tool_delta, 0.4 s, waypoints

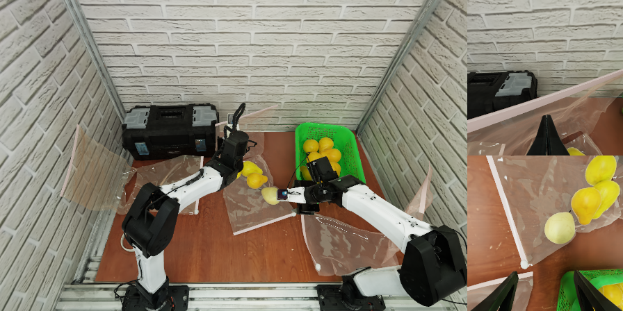R 220 764 418, -36 88 31, -1 -34 94, 69. L -8 621 618, -6 20 98, 100 4 5, 0. Camera 883, 0 78 63, 100 0 0

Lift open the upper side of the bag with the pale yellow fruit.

R541554524497493538501 L505518481483499500500
